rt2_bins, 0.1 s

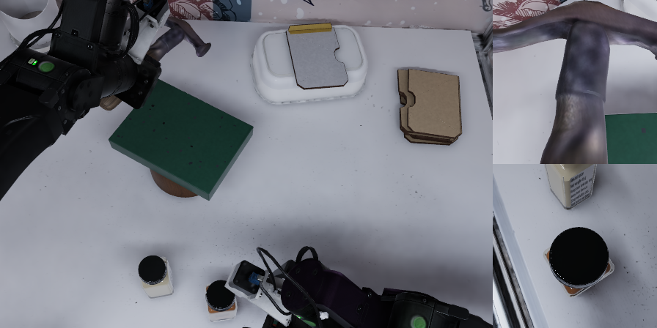R 113 -43 148, 25 59 -77, 92 -40 0, 69. L 451 144 248, 68 -19 -71, -47 -86 -22, 31. Camera -12 4 833, 45 -3 -89, 1 -100 4

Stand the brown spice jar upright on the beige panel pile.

0 131 135 125 128 128 128 49 128 128 128 128 128 128 253
